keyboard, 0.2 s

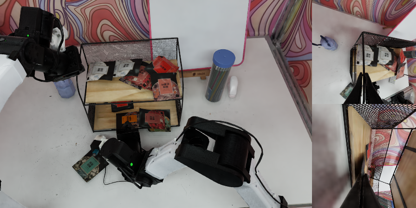R -95 751 434, -14 32 94, -6 -95 31, 3. L -215 548 501, 29 80 53, 93 -37 6, 4. Camera 790, 0 82 57, 100 1 0

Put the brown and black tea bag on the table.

R> d2 r12 s14 i2 e1 j1 x3 L> x4
